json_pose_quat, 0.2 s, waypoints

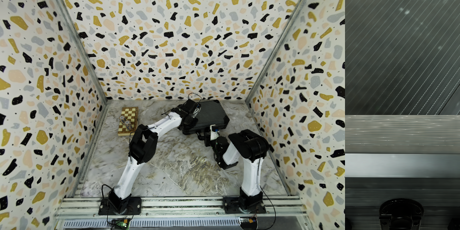R 414 -191 52, 95 18 -25, 19 -98 0, 47. L 455 -77 118, 46 -38 -80, -64 -77 0, 0. Camera -136 69 877, 65 -2 -76, -1 -100 2
{"right": {"position": [0.414, -0.191, 0.052], "rotation": [0.057, -0.787, -0.075, -0.610], "gripper": 0.047}, "left": {"position": [0.455, -0.077, 0.118], "rotation": [0.108, 0.892, -0.323, 0.297], "gripper": 0.000}}

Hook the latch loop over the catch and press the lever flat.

{"right": {"position": [0.415, -0.192, 0.052], "rotation": [0.054, -0.787, -0.074, -0.611], "gripper": 0.046}, "left": {"position": [0.459, -0.080, 0.106], "rotation": [0.109, 0.891, -0.323, 0.300]}}
